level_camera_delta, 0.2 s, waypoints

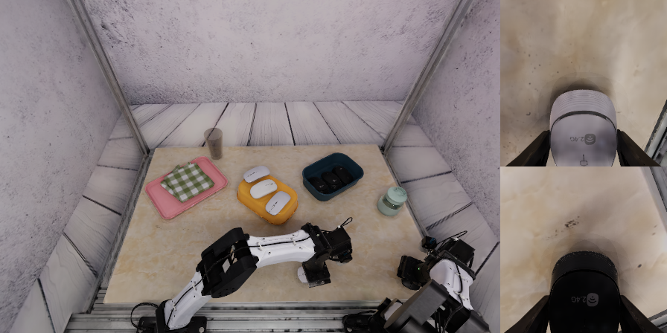R 513 853 278, 15 95 29, 89 0 -46, 61. L 199 857 290, 17 99 3, 18 0 -98, 61. Camera 885, -1 75 66, 100 1 0

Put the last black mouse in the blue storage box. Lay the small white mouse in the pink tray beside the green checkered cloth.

R495459506501495499459 L497454514501497499459
